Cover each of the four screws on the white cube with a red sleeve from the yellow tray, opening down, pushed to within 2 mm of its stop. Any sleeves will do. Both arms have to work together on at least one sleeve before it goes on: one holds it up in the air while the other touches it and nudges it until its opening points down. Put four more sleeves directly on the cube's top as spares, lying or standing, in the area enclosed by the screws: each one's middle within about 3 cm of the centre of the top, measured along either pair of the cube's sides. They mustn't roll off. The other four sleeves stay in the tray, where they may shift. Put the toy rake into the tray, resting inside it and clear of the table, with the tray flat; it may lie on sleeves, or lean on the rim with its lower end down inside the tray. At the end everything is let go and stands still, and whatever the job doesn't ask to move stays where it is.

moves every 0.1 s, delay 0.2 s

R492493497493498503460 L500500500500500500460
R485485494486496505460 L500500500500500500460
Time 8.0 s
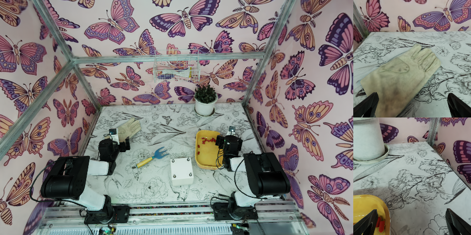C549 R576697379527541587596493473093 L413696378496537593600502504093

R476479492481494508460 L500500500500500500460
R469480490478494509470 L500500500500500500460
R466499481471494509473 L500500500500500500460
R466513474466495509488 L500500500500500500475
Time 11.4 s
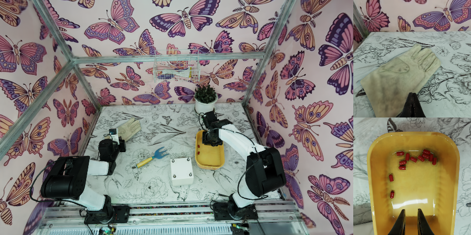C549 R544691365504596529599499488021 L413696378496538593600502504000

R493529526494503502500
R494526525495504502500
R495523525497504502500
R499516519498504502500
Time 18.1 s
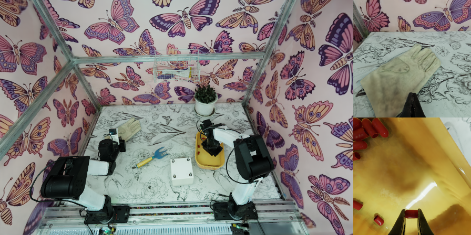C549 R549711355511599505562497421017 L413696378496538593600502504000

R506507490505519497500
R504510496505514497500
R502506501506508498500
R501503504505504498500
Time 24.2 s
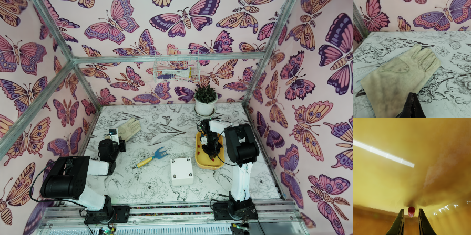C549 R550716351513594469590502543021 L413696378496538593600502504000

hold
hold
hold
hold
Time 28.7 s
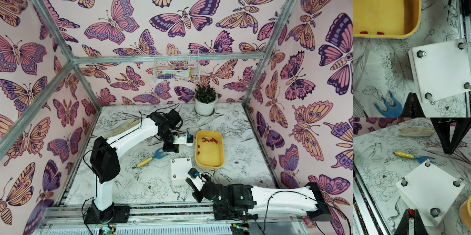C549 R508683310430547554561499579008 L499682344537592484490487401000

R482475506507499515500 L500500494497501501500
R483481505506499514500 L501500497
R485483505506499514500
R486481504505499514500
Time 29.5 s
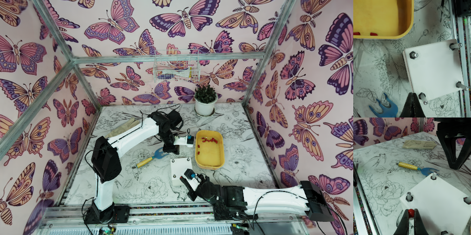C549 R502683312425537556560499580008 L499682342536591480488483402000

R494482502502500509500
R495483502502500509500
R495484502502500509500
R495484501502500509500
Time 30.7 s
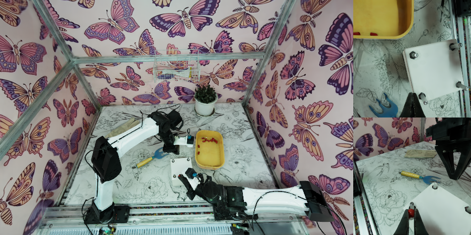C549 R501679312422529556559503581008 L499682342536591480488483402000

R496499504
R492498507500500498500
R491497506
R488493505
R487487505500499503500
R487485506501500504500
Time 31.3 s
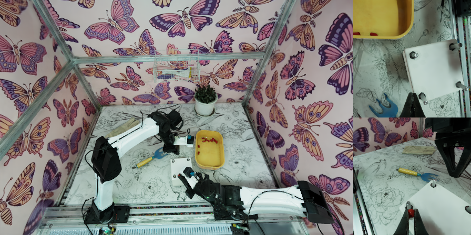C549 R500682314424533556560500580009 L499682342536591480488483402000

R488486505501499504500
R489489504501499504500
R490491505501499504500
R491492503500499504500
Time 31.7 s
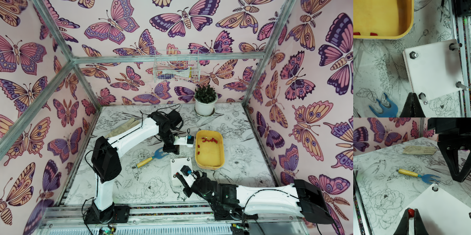C549 R498682316424533556560500580009 L499682342536591480488483402000

R493493502500499504500
R494493500501500503500
R495493500501500503500
R497495500
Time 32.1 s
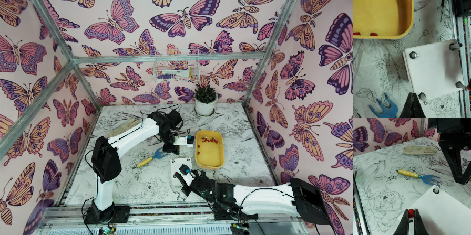C549 R496682317424532556560501580009 L499682342536591480488483402000

R498495501
R498496500
R498496500
R499497500
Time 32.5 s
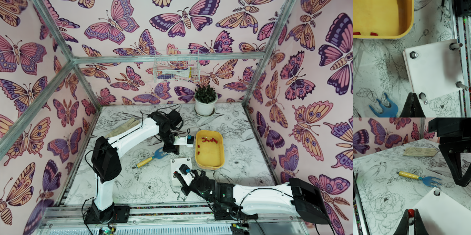C549 R496681317423531556560501580009 L499682342536591480488483402000

R499497501
R499497501
R499497500
R499497500
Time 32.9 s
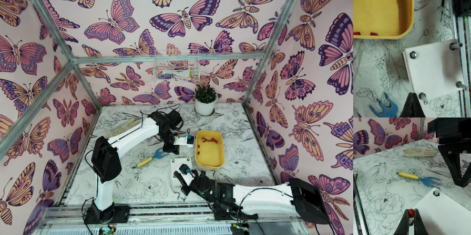C549 R496681317424531557560501580009 L499682342536591480488483402000

R499497500
R499497499
hold
hold
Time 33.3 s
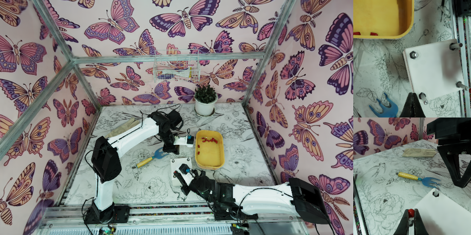C549 R495681317424531557560501580009 L499682342536591480488483402000

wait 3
R500502499
R499504498
R499504498499500498500
R499505498
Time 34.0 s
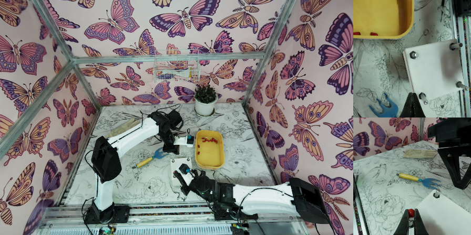C549 R495680317423530557560501580009 L499682342536591480488483402000

R500504499
R500505500
R501505500
R501505500
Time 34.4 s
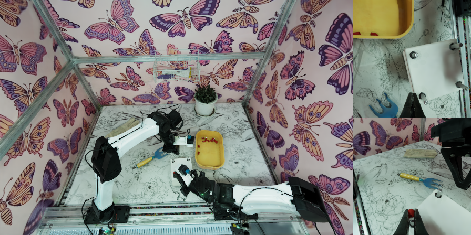C549 R495680316423530557560501580009 L499682342536591480488483402000

R501504500
R501504500
R500504500
R500503500
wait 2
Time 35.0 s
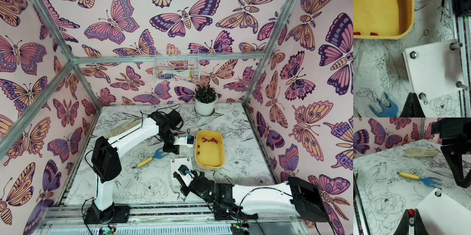C549 R495681316424532557560500580009 L499682342536591480488483402000

hold
R500499501
hold
R500501501
R500503502500500499500
R500506501500500498500
R500508501499499497500
R500506500
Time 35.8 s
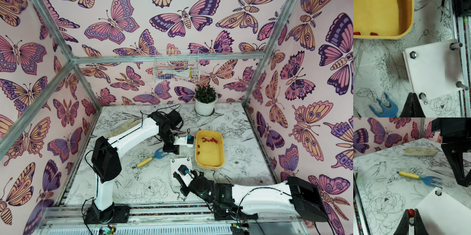C549 R495682316424533557560500580009 L499682342536591480488483402000

R500506500500499498500
R500508501500499497500
R500507501
R500505501
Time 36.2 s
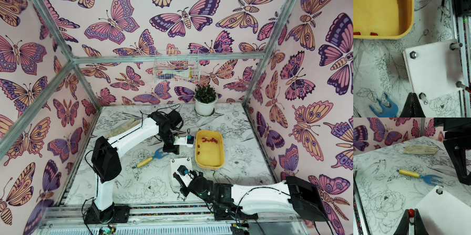C549 R495683316425535556560500580009 L499682342536591480488483402000

R500504500
R500504500
R500504500
R500504500
R501504500
R501502500
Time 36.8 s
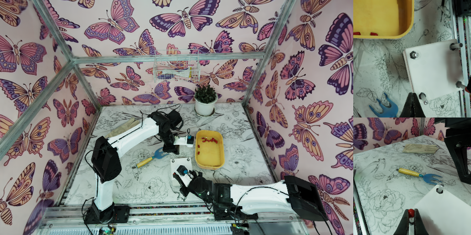C549 R494684316425535556560499580009 L499682342536591480488483402000

hold
hold
hold
R501504500500500499500
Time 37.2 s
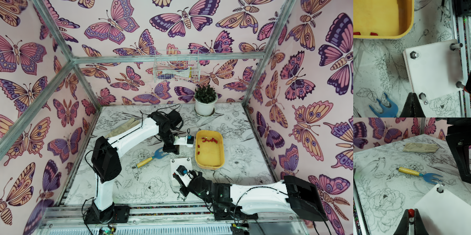C549 R494684316425536556559499581009 L499682342536591480488483402000

R501507500499501498500
R501508500
R501510500499501497500
R500510500499500497500
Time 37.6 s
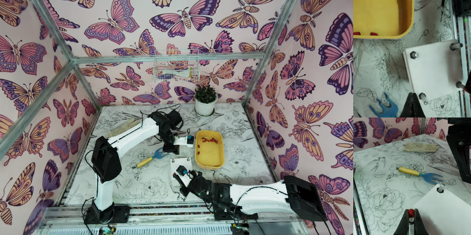C549 R494685316425537556559498581009 L499682342536591480488483402000

R500508500
R501506500
R501503500
R501502500
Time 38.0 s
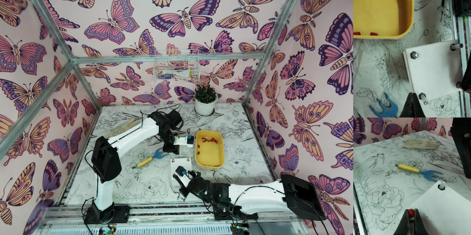C549 R494687317426539555559497581009 L499682342536591480488483402000

R501502499
R501502499
R501502499
hold
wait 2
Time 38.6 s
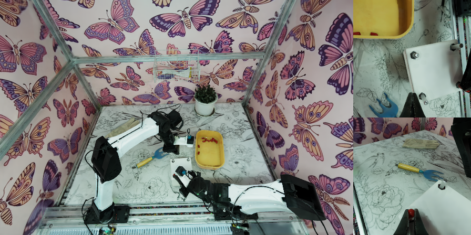C549 R494687316426539555559498581009 L499682342536591480488483402000

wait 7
R501501501
hold
hold
hold
hold
R501500501500501499514
R501500500500501499511
R500499500500501500506
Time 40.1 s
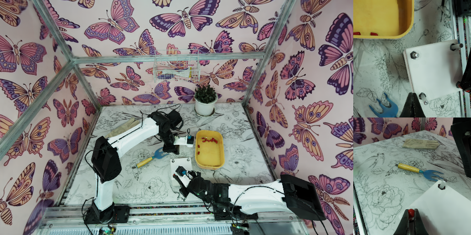C549 R495688317426539555559497581013 L499682342536591480488484402000

R498495500
R498486499500499505500
R499478497501499507500
R508469494501499508500
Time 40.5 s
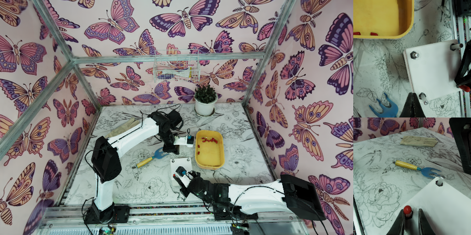C549 R496688317428540557560496580020 L499682342536591480488484402000

R516465491501499506500
R527471493
R535479497499500498500
R537490500499500495500
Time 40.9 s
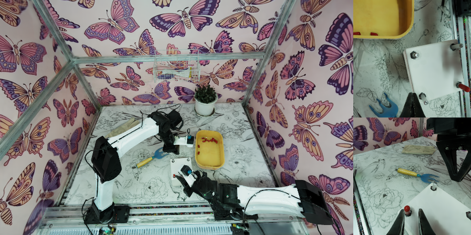C549 R500678315424531557560500580020 L499682342536591480488484402000

R538499506499499489500
R538507509499498485500
R535507509499496484500
R531506508500493482500
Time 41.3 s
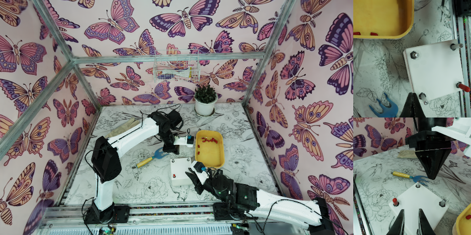C549 R514674319429533562565498576020 L499682342536591480488484402000

R528506509500489480500
R520505506500488482500
R516505507500485482500
R512505508500481481500
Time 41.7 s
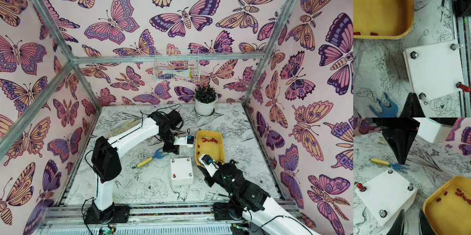C549 R529677328442547567570487570020 L499682342536591480488484402000

R512501511501483484500
R512499515502482484500
R511499517502481484500
R509497518503483486500
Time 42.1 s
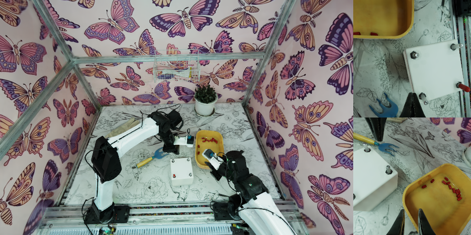C549 R536682333448561560562478576020 L499682342536591480488484402000

R511498523502483486500
R513499526502483485500
R513498527502485487500
R513500529501484487500
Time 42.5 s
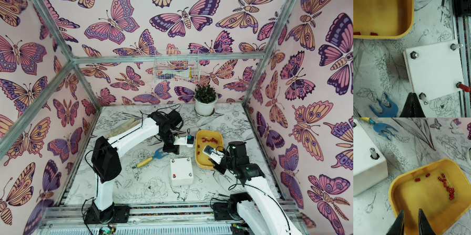C549 R543685341455572552550472582020 L499682342536591480488484402000

R514502530500483486500
R513498529501485488500
R514501532500485487500
R516504532498485486500
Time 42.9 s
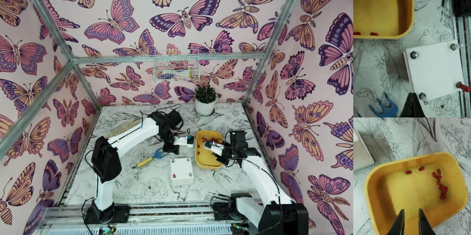C549 R548688351460581544535470588020 L499682342536591480488484402000

R515504530497486487500
R515506532495485488500
R515506532494484488500
R513506529494486489500
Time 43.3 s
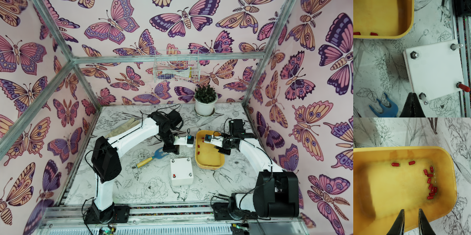C549 R552690361467587536520469593020 L499682342536591480488484402000

R512508529492485490500
R511508528490485490500
R510508528490485491500
R507508522490486493500
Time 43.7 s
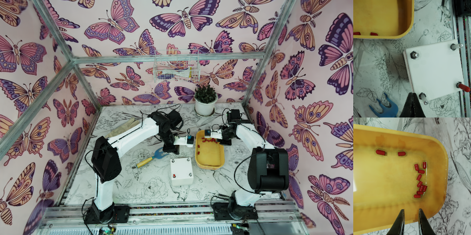C549 R556692374474593527505473596020 L499682342536591480488484402000

R504507513490488495500
R502506510490489496500
R501506507490490497500
R500506504491492498500
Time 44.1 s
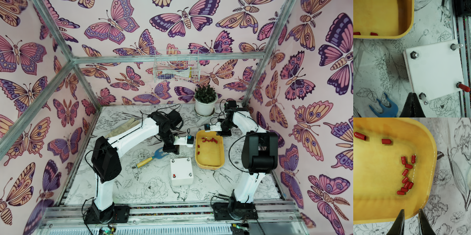C549 R559694383478595521494477597020 L499682342536591480488484402000

R499505500492493499500
R497505498492494500500
R496504499492494500500
R495505501493494500500
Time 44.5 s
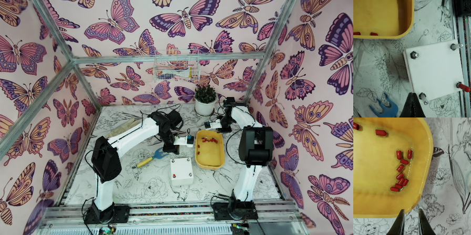C549 R560695387482597515488482598020 L499682342536591480488484402000

R495506501493493500500
R495505499493494501500
R495505497494495501500
R495504494494496502500
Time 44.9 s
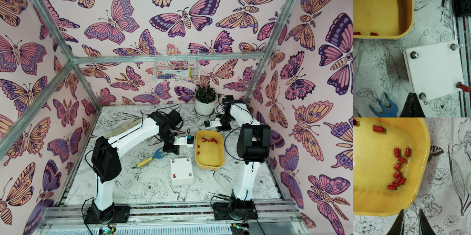C549 R561695390483598513484485598020 L499682342536591480488484402000

R494504492495497502500
R494504494495497502500
R494504494495497502500
R494504494495497502500
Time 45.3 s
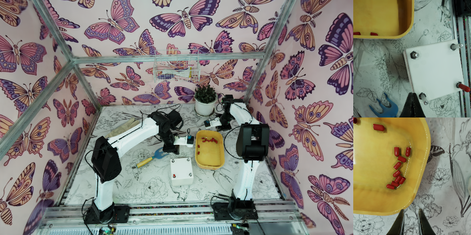C549 R561695390483598511483486598020 L499682342536591480488484402000

R495504495496498502500
R496502496497498502500
R497500498
R497499500
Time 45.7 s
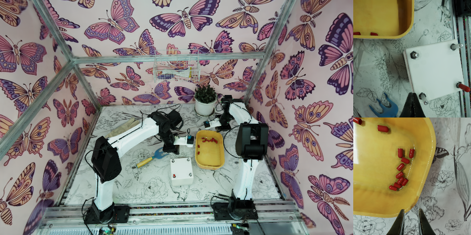C549 R560696389483598507481490598020 L499682342536591480488484402000

R498499500
hold
hold
hold
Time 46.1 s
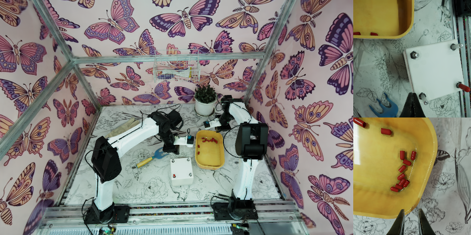C549 R559696388482598506481490598020 L499682342536591480488484402000

hold
R486503496
R472505491
R474505491
R474509490501503500500
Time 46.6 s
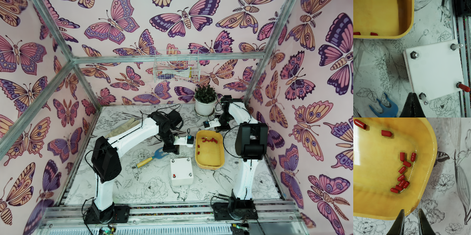C549 R556697388481598505479491597020 L499682342536591480488484402000

R476509493504505500500
R483506495504506500500
R482507497505505500500
R485506501506505500500
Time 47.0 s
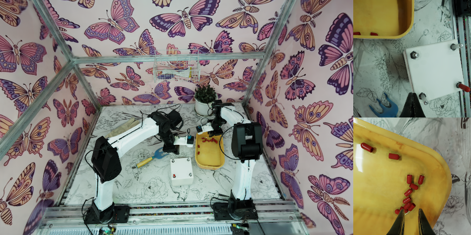C549 R548703383481598501477494597020 L499682342536591480488484402000

R487508499506505499500
R491504501505505499500
R495503503506504499500
R499502505506504499500
